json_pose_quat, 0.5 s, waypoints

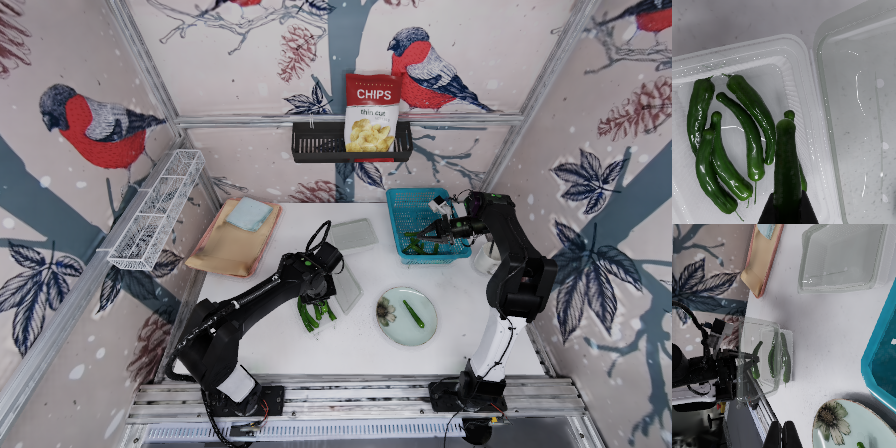R 398 -212 225, 10 89 -45, 22 -46 -86, 0. L 265 101 107, 23 -9 -97, 22 -97 14, 11. Camera -107 60 898, 64 -1 -77, -2 -100 0
{"right": {"position": [0.398, -0.212, 0.225], "rotation": [0.513, -0.850, -0.070, -0.099], "gripper": 0.000}, "left": {"position": [0.265, 0.101, 0.107], "rotation": [0.061, 0.985, 0.117, 0.108], "gripper": 0.011}}

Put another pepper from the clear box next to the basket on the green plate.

{"right": {"position": [0.398, -0.212, 0.224], "rotation": [0.513, -0.849, -0.070, -0.099]}, "left": {"position": [0.253, 0.013, 0.246], "rotation": [0.097, 0.979, 0.121, 0.130], "gripper": 0.010}}
